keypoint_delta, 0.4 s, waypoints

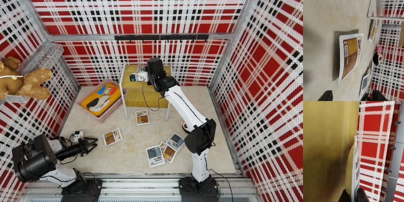R -19 507 634, -25 37 89, -9 -93 36, 7. L -348 824 346, 75 39 53, 32 -92 23, 46. Camera 881, 0 77 63, 100 1 0

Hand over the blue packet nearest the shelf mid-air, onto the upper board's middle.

R499515507501522490495488505 L501499500503494500502502497
